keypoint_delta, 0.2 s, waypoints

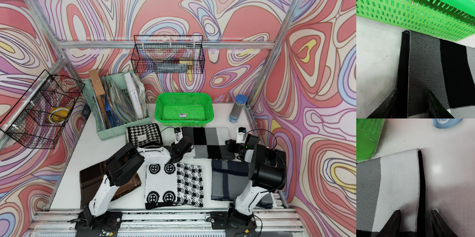R 307 866 513, -23 63 74, 94 33 1, 38. L 30 863 514, 20 62 76, 95 -31 0, 38. Camera 888, -1 78 63, 100 1 0

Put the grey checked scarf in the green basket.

R498507496526508502478490502 L495513498472511500521493499
